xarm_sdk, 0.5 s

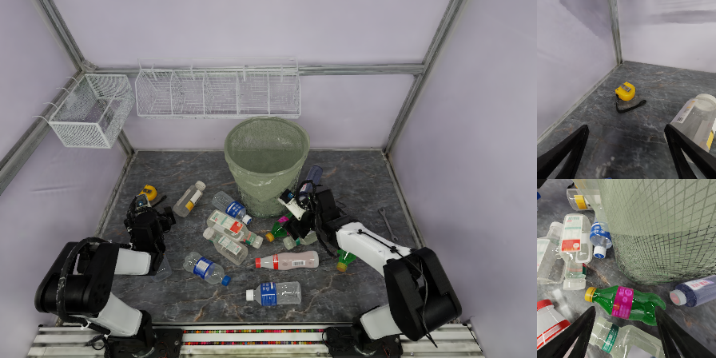R 340 -112 111, 52 54 -67, 77 -63 10, 78. L 375 359 96, 86 41 -31, 41 -91 -7, 93. Camera -121 -40 885, 62 0 -78, -1 -100 0
right.set_servo_cartesian([339.8, -112.0, 110.7, 171.8, -47.7, 57.0])
right.set_gripper_position(712)
left.set_servo_cartesian([374.6, 358.9, 96.3, -168.1, -71.4, 13.1])
left.set_gripper_position(850)

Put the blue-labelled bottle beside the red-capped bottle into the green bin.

right.set_servo_cartesian([248.7, -50.2, 109.4, 173.1, -20.7, 74.1])
right.set_gripper_position(564)
